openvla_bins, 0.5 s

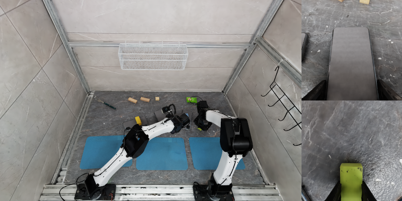R 355 179 1008, 23 44 87, 70 54 -46, 30. L 97 151 1007, -26 -3 97, 94 -25 24, 77. Camera 891, 1 -66 -75

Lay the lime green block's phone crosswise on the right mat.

128 128 128 128 128 128 189 133 125 118 128 134 136 155
